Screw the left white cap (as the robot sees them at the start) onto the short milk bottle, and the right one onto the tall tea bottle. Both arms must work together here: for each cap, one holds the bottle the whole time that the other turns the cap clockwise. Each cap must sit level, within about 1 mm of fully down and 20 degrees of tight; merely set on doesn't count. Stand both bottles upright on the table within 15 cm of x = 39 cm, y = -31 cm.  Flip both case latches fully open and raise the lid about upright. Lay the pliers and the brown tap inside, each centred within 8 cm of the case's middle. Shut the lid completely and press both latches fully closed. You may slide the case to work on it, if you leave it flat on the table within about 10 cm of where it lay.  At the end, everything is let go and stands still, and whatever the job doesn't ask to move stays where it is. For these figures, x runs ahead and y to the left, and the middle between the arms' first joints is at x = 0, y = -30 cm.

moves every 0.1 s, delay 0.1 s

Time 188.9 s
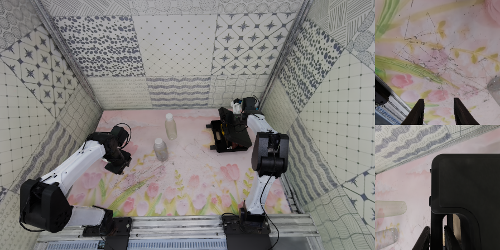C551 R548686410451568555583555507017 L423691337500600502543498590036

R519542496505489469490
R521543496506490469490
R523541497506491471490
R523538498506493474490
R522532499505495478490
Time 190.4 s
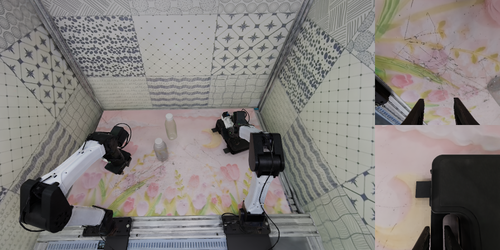C551 R552708404476579556594506533017 L423691337500600502543498590036

R513509504501503493490
R513508504501503493490
R513508504501503493490
R513507504501503494490
R512506504500503494490
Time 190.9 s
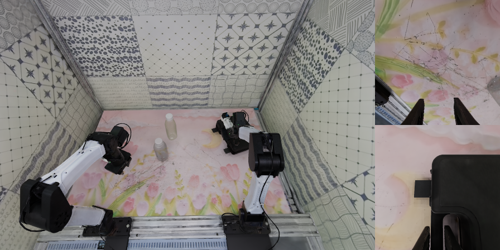C551 R552709404477579556594503533016 L423691337500600502543498590036

R511504503500503496490
R509502502500503497490
R507500502500503498490
R506499501
R505499501
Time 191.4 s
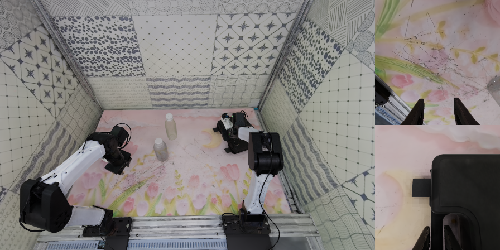C551 R554711405481580557594500533016 L423691337500600502543498590036

R505499501
R504499501
R504499501
R504499501
R502499500
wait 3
